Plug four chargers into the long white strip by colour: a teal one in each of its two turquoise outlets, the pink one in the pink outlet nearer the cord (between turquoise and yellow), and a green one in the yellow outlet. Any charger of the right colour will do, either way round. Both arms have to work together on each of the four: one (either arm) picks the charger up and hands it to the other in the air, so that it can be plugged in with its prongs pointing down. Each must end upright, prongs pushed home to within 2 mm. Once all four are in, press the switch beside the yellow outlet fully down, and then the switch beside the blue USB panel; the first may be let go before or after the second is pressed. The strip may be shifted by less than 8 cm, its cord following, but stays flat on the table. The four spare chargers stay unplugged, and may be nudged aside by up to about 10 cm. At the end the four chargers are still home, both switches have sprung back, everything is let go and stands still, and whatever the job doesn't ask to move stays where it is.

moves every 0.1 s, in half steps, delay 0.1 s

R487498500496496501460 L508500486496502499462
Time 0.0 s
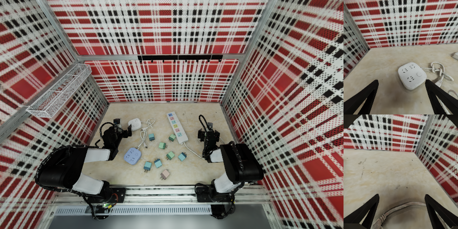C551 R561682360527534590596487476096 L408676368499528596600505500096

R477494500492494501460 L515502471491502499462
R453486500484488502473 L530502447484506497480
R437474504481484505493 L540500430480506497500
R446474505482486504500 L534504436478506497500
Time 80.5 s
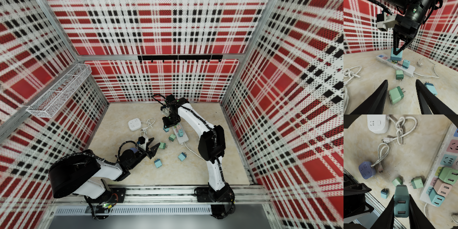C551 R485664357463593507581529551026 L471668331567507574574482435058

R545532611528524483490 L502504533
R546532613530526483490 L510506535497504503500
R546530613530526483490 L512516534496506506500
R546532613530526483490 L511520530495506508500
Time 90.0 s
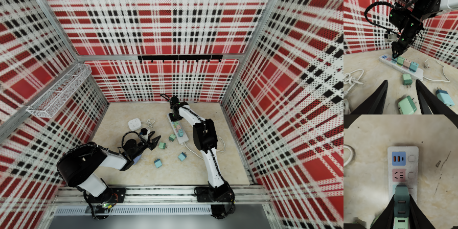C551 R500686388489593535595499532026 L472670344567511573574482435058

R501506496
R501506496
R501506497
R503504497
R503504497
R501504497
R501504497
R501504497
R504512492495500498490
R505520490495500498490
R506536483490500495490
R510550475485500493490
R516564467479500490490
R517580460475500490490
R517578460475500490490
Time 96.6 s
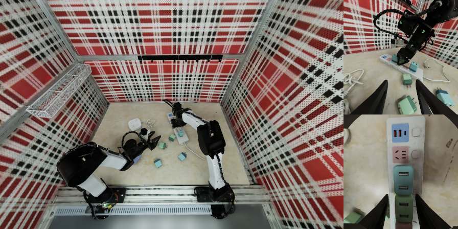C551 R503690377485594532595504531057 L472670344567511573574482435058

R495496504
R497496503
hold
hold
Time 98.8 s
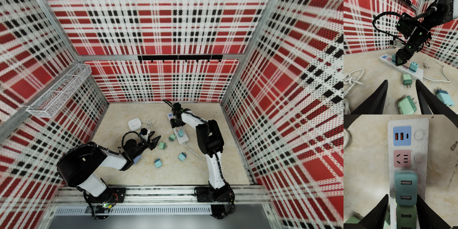C551 R501693379484593532595506531057 L472670344567511573574482435058

R503512490
R504512492
R505512492
R504512492
R504512492
R504510492
R504510492
R502510493
R502510495
R502510495
R502508495
R502510495
R502510495
R504510494
R502510495
R502510495
R502510495
R506470498505502502500
R506432500513502506500
R506404500520500508500
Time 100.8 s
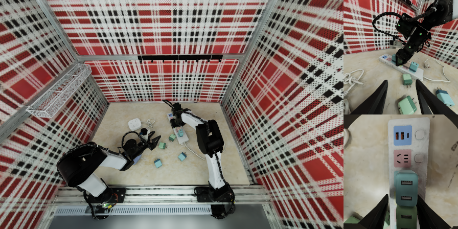C551 R501693378484593532595506532057 L472670344567511573574482435058

R507380502525500510500
R503384508525500510500
R499392520526502512500
R497408522523502511500
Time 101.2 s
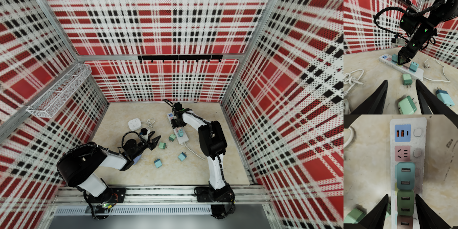C551 R502688376483593533594505532057 L472670344567511573574482435058

R497420520521502510500
R497422520521502510500
R496420523521502511500
R496424523521502510500
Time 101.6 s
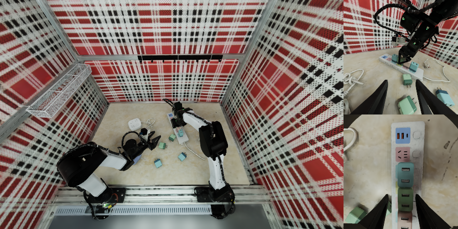C551 R503686376483592534594506532057 L472670344567511573574482435058

R495434521518502508500
R494456517513500506500
R494478513508500504500
R496492508
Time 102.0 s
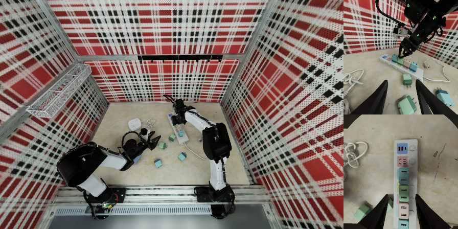C551 R502678377480589540594506532057 L472670344567511573574482435058

R499498503
hold
hold
R492498520503500503500
R485498540505500507500
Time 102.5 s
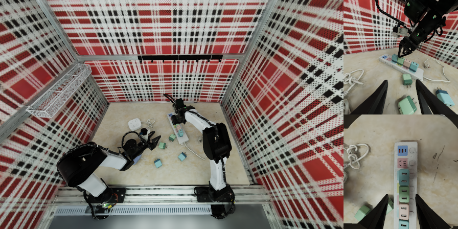C551 R502677378479589541594507532057 L472670344567511573574482435058

R475498566506500511500
R471518579502500512500
R476540564497500510500
R475548560495500510500
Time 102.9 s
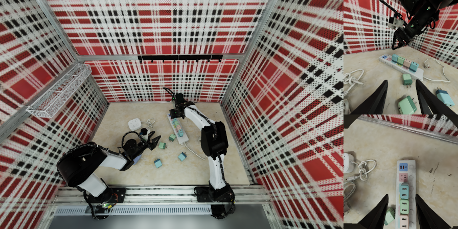C551 R498671389474583549594510533057 L472670344567511573574482435058

R472542563495500510500
R470534564498500511500
R474550558493502509500
R480568544488502507500
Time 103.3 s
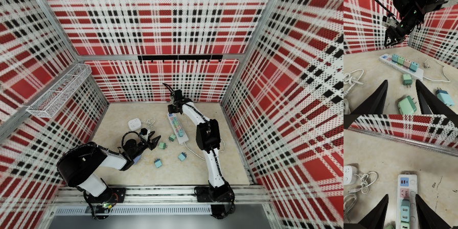C551 R494670401468579552593515534057 L472670344567511573574482435058

R482576538485502505500
R490588514481500501500
R497590497480500497500
R502586487479500495500
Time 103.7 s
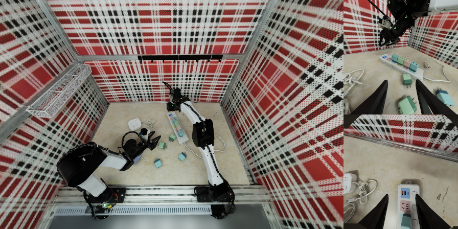C551 R491675409465578552592519533057 L472670344567511573574482435058

R502580489482500496500
R501572491483500495500
R501570491484500497500
R501570491485502495500
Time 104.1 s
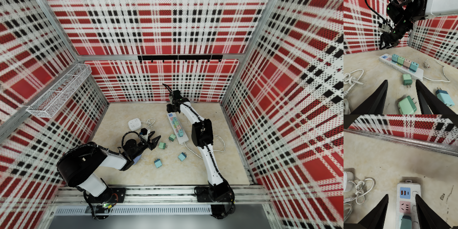C551 R491679408465580550592519533057 L472670344567511573574482435058

R503572490483502495500
R503574490483502495500
R503572490485500495500
R504564488485500495500
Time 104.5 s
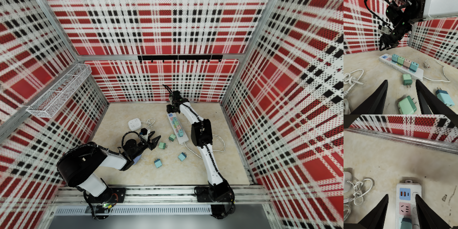C551 R491681409466580549592520533057 L472670344567511573574482435058

R504558488488500496500
R504556488488500496500
R504558488488500496500
R504556488488500496500
R505556490488500496500
R503548490490500497500
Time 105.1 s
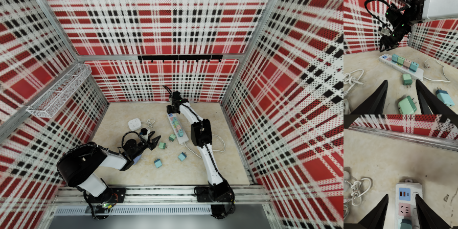C551 R491684408466582547593520532057 L472670344567511573574482435058

R502528493493500498500
R501506497
R499490503
R499488503
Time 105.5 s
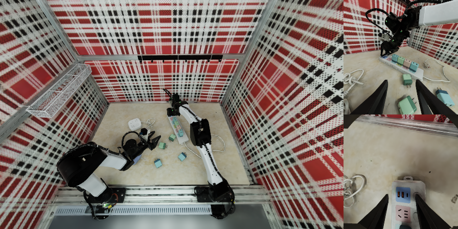C551 R491690407468584543593520531057 L472670344567511573574482435058

R499488503
R499488503
R499488503
R499488503
R499488503
R499490503
R501494502
